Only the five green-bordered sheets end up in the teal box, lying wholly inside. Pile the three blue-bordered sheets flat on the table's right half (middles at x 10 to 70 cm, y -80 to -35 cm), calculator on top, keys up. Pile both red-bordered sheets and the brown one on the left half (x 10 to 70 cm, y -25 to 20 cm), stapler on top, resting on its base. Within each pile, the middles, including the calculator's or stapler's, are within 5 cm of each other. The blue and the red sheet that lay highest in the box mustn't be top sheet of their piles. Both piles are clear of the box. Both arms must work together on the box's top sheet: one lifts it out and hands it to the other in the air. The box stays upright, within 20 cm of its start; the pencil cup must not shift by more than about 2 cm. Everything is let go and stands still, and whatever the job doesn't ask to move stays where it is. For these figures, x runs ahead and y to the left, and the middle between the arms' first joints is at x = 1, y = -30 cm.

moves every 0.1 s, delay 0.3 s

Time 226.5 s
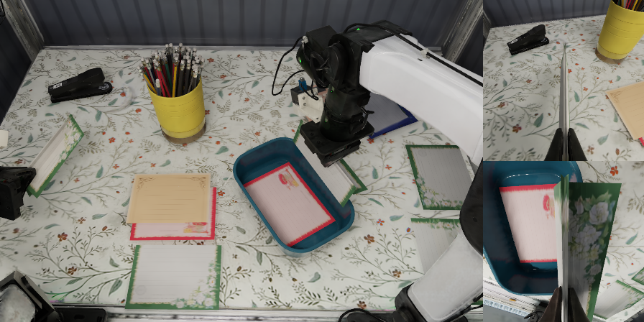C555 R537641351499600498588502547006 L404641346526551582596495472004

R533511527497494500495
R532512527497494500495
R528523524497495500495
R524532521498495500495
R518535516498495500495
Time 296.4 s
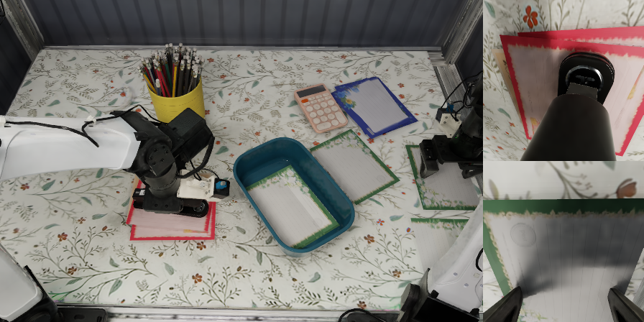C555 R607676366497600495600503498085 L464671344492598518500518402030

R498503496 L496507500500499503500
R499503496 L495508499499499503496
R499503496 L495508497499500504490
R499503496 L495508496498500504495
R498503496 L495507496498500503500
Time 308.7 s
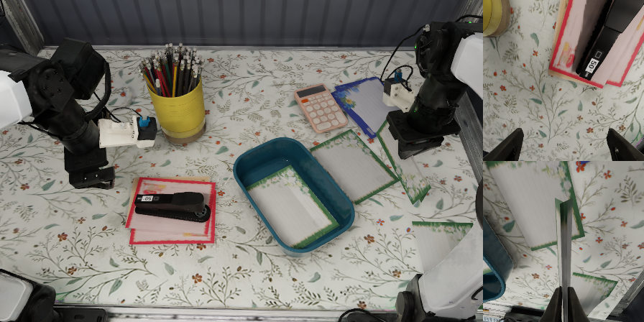C555 R572646357498600497597502522005 L438644347507599511529508405082

R470495483498496499495 L485489494498495488505
R462494482499494499495 L478487496498492487500
R471494485500496499495 L485488497499495490500
R473494486500497499495 L498493496499500493500
R471495487500497499495 L506497495499503495500
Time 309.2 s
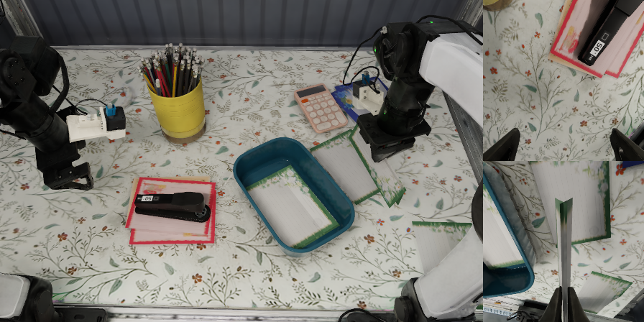C555 R558644354498600495595503531005 L428643347517598507541500409088

R462495486501495499495 L506499495499502496500
R472495490501496499495 L505499496499502497500
R473497491501497499495 L505499497499501497500
R471498491500496498495 L504499497
R462499489500494498495 L503499498
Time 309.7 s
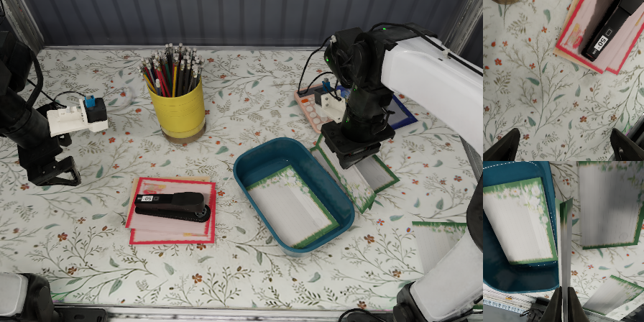C555 R543643349499600495591503541005 L425641347522597507544497410088

R472501491499496498495
R476509492499497498495
R476517492500497498495
R475518494500497498495
R482529495500497498495
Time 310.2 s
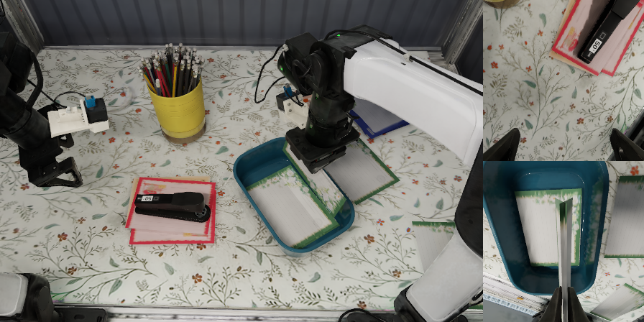C555 R529643346499600495587503549005 L426640346524597506543495410088

R494540498
R501540499
R501542501
R499541504503501500495
R499539503503501500495
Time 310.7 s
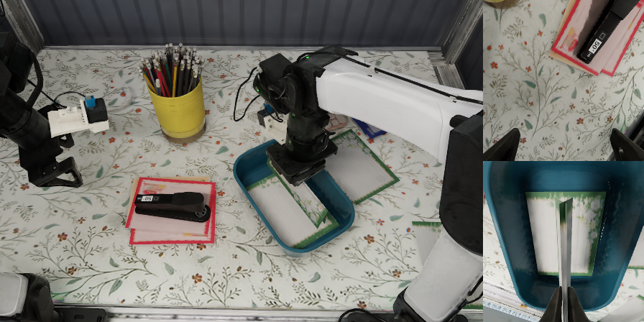C555 R522651344501600493585503552005 L426640346524597506543495410088

R499527503
R499514504503501500495
R500506504503501500540
R502505500501500499540
R504505498500500498540
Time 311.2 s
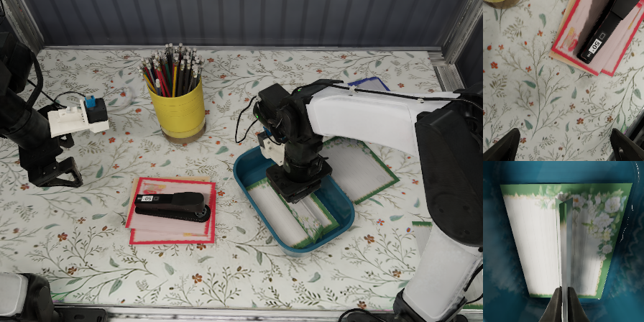C555 R522664344501600493586503551005 L426640346524597506543495410088

R504505497500500497522
R504505497500500498516
R503504498500500498505
R502502499
hold
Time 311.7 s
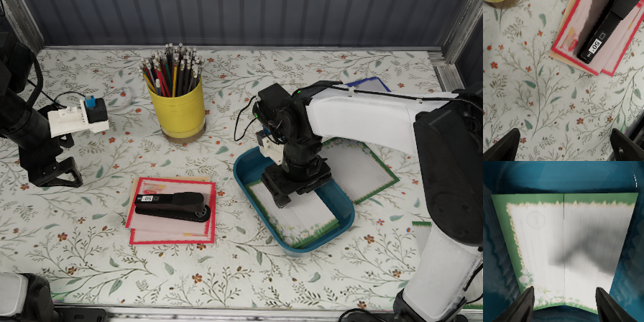C555 R522665345500600494586503551063 L426640346524597506543495410088

hold
R499494500500500500519
R499489500500500500519
R499482500500500500515
R498477501501500501505
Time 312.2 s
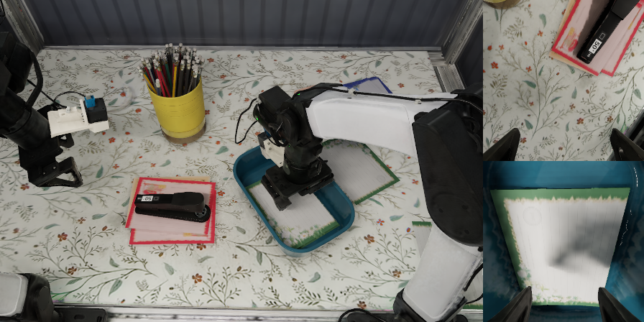C555 R523666344501600494586502551070 L426640346524597506543495410088

R498476501
R500477500
R500477500
R499477500
R499477501
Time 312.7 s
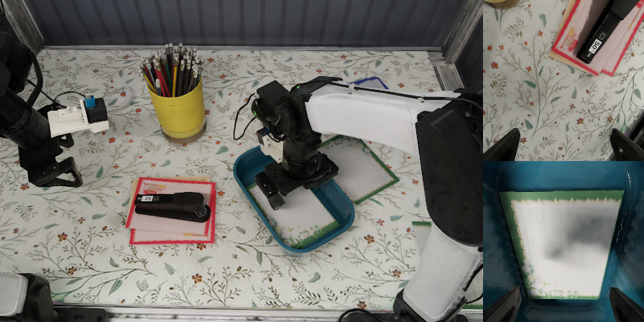C555 R522663344502600494586502551088 L426640346524597506543495410088

R499477501
R499479500
R499482500
R499484500
R499485501
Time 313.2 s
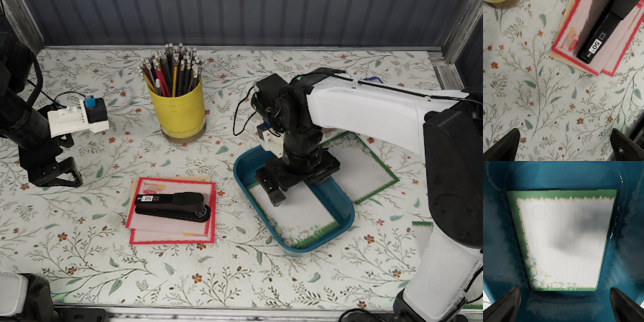C555 R522659345502600493586502551088 L426640346524597506543495410088

R498486501
R498486502502500502500
R498486502502500502500
R498488502
R499493500
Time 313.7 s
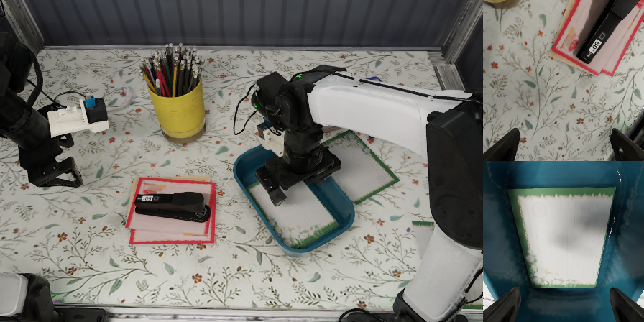C555 R523658344502600493586502551088 L426640346524597506543495410088

R500498499
hold
hold
hold
hold
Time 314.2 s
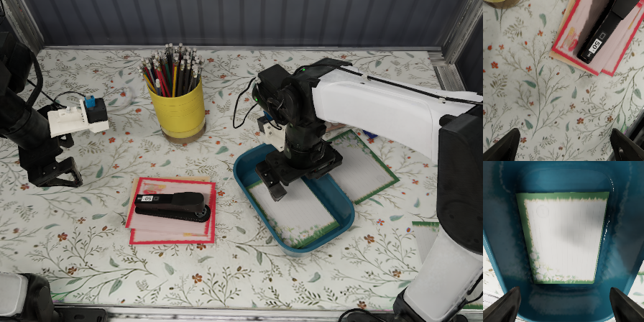C555 R522654345501600495586502551088 L426640346524597506543495410088

R513501496500503500500
R528501491500506500500
R541501486500508500500
R533501490500507500500
R532502490500506500500
R534505488499506500500
R543507484499507499500
R532504489500505500500
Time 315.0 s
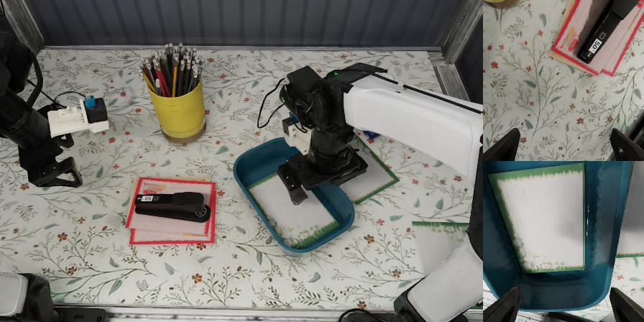C555 R532653341500600495590502543088 L426640346524597506543495410088

R531504489499504500500
R534505487498504499500
R542506483498506499500
R532505486498504499500
R531504485498503499500
